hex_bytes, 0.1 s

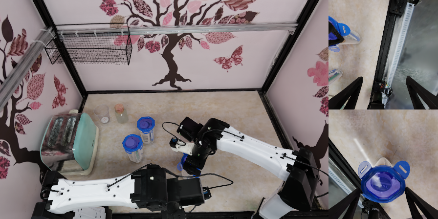R 102 726 323, -12 99 4, 44 2 90, 91. L 25 663 143, 24 97 5, 21 0 -98, 91. Camera 882, -2 77 64, 100 2 0

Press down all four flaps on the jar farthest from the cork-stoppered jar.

82E8147A67DF81B91B002800800800800800800000
